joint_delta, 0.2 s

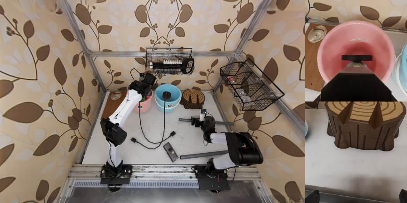R joints 1 86 20 39 0 0, 371 -298 74, 89 2 -46, 3 -100 1, 93. L joints -31 111 125 -70 -31 -29, 449 143 301, 68 20 -71, 19 -98 -9, 62. Camera -126 64 888, 63 1 -77, 0 -100 -1

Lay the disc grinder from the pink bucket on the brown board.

L492477524529452497460
